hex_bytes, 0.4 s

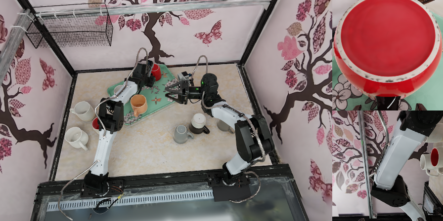R -2 675 477, -100 1 5, 1 100 -2, 44. L -116 910 749, 28 69 67, 92 0 -39, 45. Camera 956, -2 87 49, 100 2 0

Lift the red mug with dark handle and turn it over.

80080080080080080085F8028018067F47FF80DFFF
